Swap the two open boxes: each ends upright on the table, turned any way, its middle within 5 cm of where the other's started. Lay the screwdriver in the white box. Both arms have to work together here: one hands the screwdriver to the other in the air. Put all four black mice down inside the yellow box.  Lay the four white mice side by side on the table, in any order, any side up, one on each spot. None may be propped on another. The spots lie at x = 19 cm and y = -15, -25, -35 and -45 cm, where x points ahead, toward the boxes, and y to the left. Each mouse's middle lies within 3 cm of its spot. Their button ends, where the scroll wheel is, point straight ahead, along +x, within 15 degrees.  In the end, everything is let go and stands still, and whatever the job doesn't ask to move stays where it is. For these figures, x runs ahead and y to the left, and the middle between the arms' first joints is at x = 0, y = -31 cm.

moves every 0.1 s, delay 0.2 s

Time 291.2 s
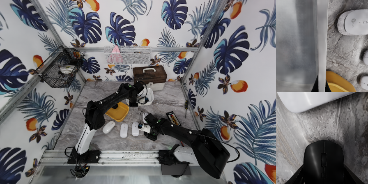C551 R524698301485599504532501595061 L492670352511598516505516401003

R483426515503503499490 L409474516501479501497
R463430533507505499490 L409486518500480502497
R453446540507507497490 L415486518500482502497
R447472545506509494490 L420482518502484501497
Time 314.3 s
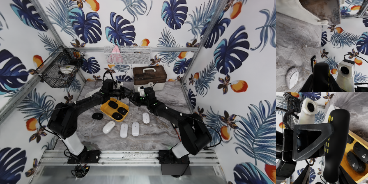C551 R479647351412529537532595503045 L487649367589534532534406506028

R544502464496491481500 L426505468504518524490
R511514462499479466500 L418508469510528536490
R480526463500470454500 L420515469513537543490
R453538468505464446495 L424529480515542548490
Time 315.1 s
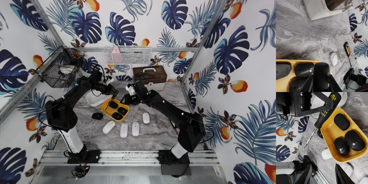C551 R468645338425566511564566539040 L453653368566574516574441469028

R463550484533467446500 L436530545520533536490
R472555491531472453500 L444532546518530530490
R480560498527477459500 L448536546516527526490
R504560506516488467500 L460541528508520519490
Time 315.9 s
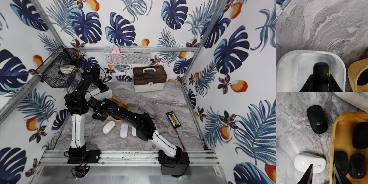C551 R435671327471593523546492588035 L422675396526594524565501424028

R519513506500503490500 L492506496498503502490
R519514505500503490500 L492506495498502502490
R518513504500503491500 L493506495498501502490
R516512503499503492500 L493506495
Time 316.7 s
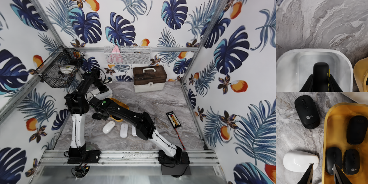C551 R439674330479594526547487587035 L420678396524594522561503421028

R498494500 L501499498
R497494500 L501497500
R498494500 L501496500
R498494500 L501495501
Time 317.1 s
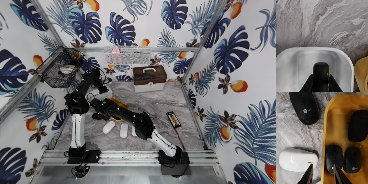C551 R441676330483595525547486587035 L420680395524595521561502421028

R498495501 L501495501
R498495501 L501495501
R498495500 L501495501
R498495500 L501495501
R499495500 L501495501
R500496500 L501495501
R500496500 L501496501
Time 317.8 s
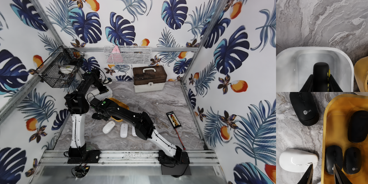C551 R440676330482595525548486587035 L420680395524595521561502421028

R500496499 L501496501
R500497499 L501495501
L500496501
L500496501
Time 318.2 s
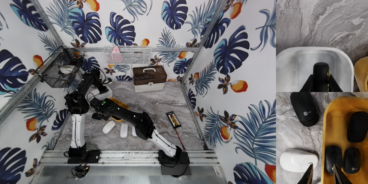C551 R440675330481595525548486587035 L420680395524595521561502421028

L500496501
L500496501
L500497501
hold
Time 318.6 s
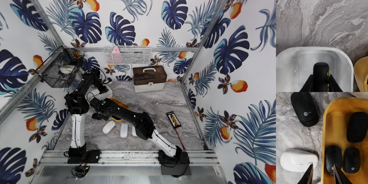C551 R440675330481595526548486587035 L420679396524595521561502421028

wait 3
R497511504500502500500
R497511504
R497511503
R497511502
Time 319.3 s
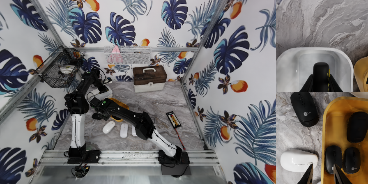C551 R440675330481595526548486586035 L420678396524595522561503421028

R498511502
R498511501
R499511501
R499511501
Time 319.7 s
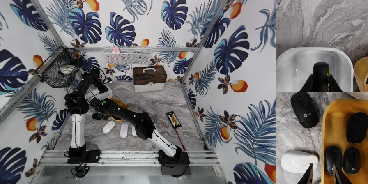C551 R440675331480594526549487586035 L420678396524595522561503421028

R500511501
R500510501
R500510500
R501509500
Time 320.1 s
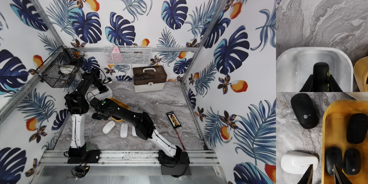C551 R439675331480594526549487586035 L420678396524595522561503421028

R501505500
hold
hold
hold
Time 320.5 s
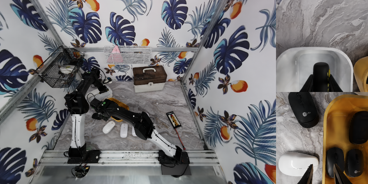C551 R439678331481595525549487586035 L420678396524595522561503421028

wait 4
R498508502500498501500
R497516503
R497526504500497500500
R496528506500497501500
R495525507500497502500 L500512500497500500490
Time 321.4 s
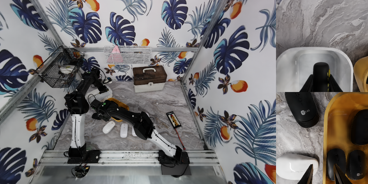C551 R440682331482595525549486586035 L420678396524595522561503421028

R495524506 L500524500495500499490
R496516503 L501540500494500499490
R496508500 L501560499492500499490
R497503499 L501566497492500500490
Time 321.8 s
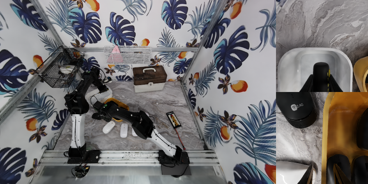C551 R440690333482595526549486586035 L420677397524594523561504421028

R497500499 L501563496493500499490
R498500498499498500464 L501546498495500499517
R499501497499498500464 L501532500497500499517
R499501498499498500485 L501524501498501499515
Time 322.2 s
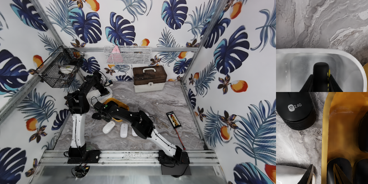C551 R439691334482595526549486586025 L420689395524595518561499421028

L501525498496501499500
L499514493495501499500
L498502489495501499500
L494478486496501499500
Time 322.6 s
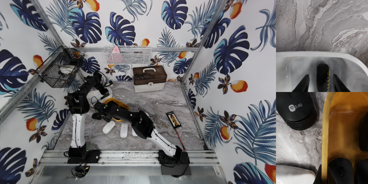C551 R439691334481595526548486586004 L420690396524595520561501421043

L490454485498501499500
R501486499 L484437482
R503472498501500501497 L481430475
R502444498503499504497 L480445466498501500500
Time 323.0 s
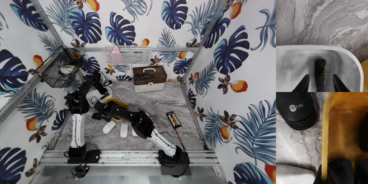C551 R439691334481595525547487587004 L418682394524595518562499421043

R500418500505499508497 L482463462495501500500
R520410511506492509497 L490484470494502500500
R540409523507485511497 L496498480494502500500
R567429531506479508497 L498508474496511499507
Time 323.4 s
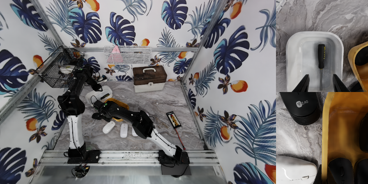C551 R440683332480596521543489590004 L412665387524595520563501422043

R579447541507477506497 L496510462499520499507
R577465542508474505497 L492510438500532499517
R570476535507470504497 L487502427506541498513
R564480531507468505497 L486503421508546497520
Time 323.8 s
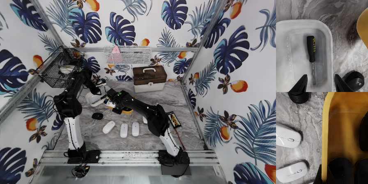C551 R468672343477596514527492596004 L411670375527596508552493415056

R562480530508467506497 L488508418507549496514
R558486529509470506497 L493522427506545497516
R554493528509473505497 L496534434504541497509
R533500518508481504497 L502538457502528497505
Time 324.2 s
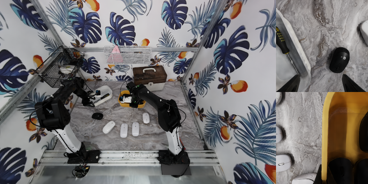C551 R489675352475597506505495600004 L406671351531595502519496402078

R514504511508487505497 L505537478502517497500
R495498504507491505497 L504524494503509498500
R489490504507494506497 L503514498502505498500
R488483508507497506497 L503507498500503498500
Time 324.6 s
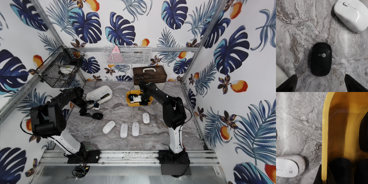C551 R504681357475597503490495599004 L406681338533594494494496400084

R489483507507498506497 L504505495498502498500
R490483506506499505497 L505505492497502498500
R491483505505500505497 L504505492497502498500
R492484504504500504497 L504505492497501498500
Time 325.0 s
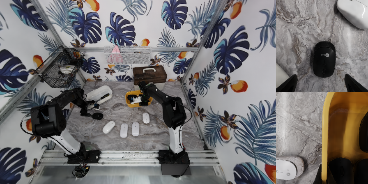C551 R504682358473596503486493599004 L405682339532595497492500400084

R494484503504500504497 L503504493497501498500
R496485503504501503497 L502502495
R497487504503501502497 L501501496
R499492503 L501502496
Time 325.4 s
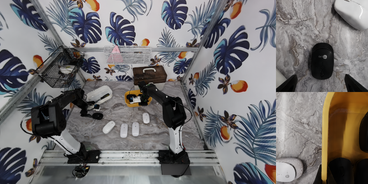C551 R502681358471596504485491598004 L406683338533594496491499400084

L501502497
L500502498
L500501499
hold
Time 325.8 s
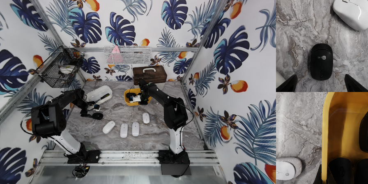C551 R502678359469595507486488598004 L406683337534594495490498400084

R500502500
R501504499
R501505498
R501505498
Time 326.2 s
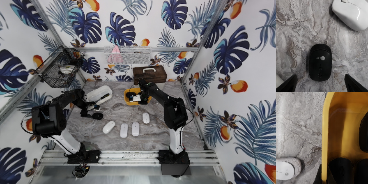C551 R501677359469595508486487598004 L406684337534594494490497401084

R501505499
R501505499
R501504499
R501504499
R501504499
R500504499
R500504499
R501503499
hold
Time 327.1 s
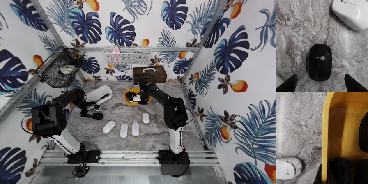C551 R501677359469595507486488598004 L406684337534594494490497401084

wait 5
R501509502501500500497 L500509500501502500500
R501517505501499500497 L501518501501505500500
R502525508 L503529500501505500500
R502528511 L504536498501504500500
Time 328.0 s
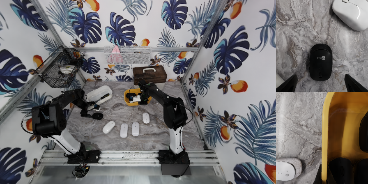C551 R502680358470595506486489598004 L406684338534594494490498401084

R502528510 L505533498501503501500
R501525508 L505527500502503501500
R501515508503499501531 L504518502503502501500
R501507508503499501531 L503513501
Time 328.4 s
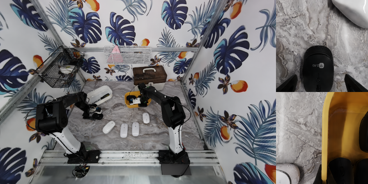C551 R502689358471596504485491598004 L408694336534594492487496401085

R501503507502499501522 L502510500
R504505501 L502510499
R509492495497500499500 L502509497500501500460
R513478491495501498500 L502508496499501500460
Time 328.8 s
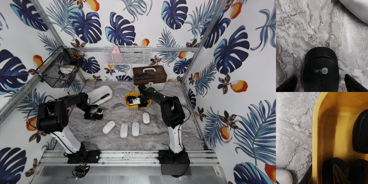C551 R500689361469595509484486598033 L408696337534594494487498401085

R529460486495507498500 L502506496499501500460
R542442484496512499500 L502506496499501500460
R564445481496521499500 L503489494498501500460
R579460478494529498500 L503472491496500500460
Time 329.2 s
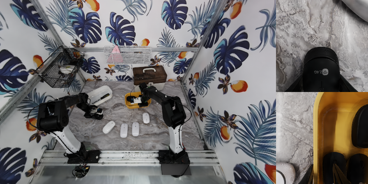C551 R506682360470595509488487598033 L408697337534594494486498401059

R588484472490533497505 L514446497496498499490
R589498469487535497505 L525423506498496498490
R587501470487535498505 L549425518500493497490
R586497471489535499500 L569439522498490494490
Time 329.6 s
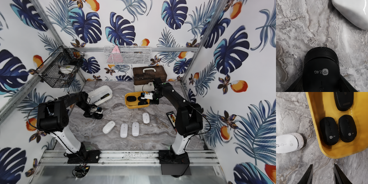C551 R533671356473595516519489598037 L410687339534594491486496401059

R583495473491534500500 L584464522494488492490
R579495473491533500500 L588480525492485490490
R564497475491527501500 L586491529491483490490
R550498477492522501500 L586494533492483491490
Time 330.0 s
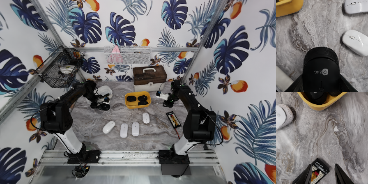C551 R562669352480596519554494584039 L435672349539592494489498401059

R527498481493513501500 L586491538495483491490
R510498486495507501500 L588489540497483490490
R500497490496503501500 L586493539497484490490
R499497492497502501500 L584497538496485491490
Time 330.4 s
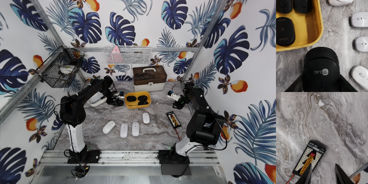C551 R575669348482597519568498573039 L459672357544589492499492400059

R499497492497502501500 L564509529495488494490
R499497492497502500500 L544518518494490497490
R499497493497501500500 L519514507495493499490
R500497495 L508503505498495498490
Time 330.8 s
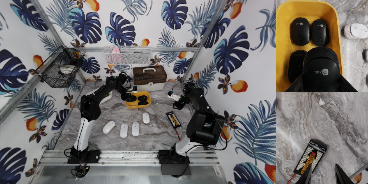C551 R575669347482597517569500573039 L486676368550586494508488401059

R501497498 L503493506501496497490
R501497500 L504490507502497497490
R501498501 L504490507503498497490
L504489507503499497490
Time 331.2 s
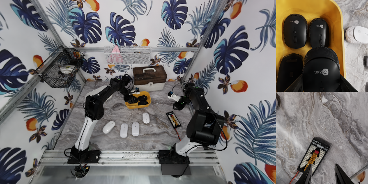C551 R574669346482597515569502572039 L487680367549587491512483402059

L503490506503499497490
L503491506503499497490
L501495503
L500496502
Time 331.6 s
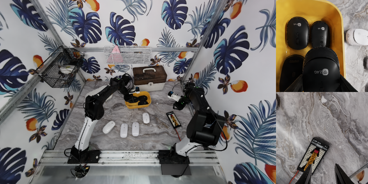C551 R574669346482597515569501572039 L488678368550586492513484402059

L499497501
L498497500
L498497499
L498497499
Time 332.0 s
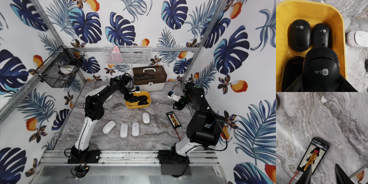C551 R575669346482597515569501572039 L488678369552585494513485402059

L499497499
L500496499
L500495500
L500497500
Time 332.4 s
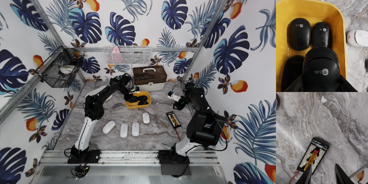C551 R575669346482597515569501572039 L488678369551586493513484402059

hold
hold
hold
hold
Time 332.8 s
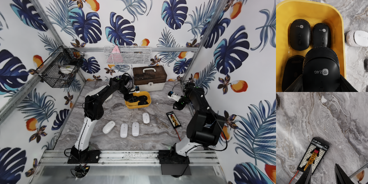C551 R575669346482597515569501572039 L488677369552585494513485402059

L500516496499501502490
L500532491497501503490
L500543490496501503490
L501545493498500502490
L503529499501500501514
L504516501502500501508
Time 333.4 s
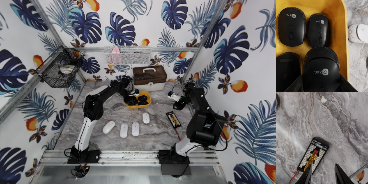C551 R575669346482597515569501572039 L486688365549586489514480403059

L505504503502501500507
L503504499
L505490499502500500500
L508476500503500499500
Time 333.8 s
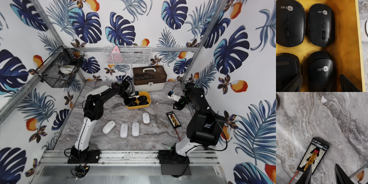C551 R575669346482597515569501572039 L486691366550586491514481403067

L512449505508499496500
L516426509512499493500
L495430490512491498500
L473446468509483504500
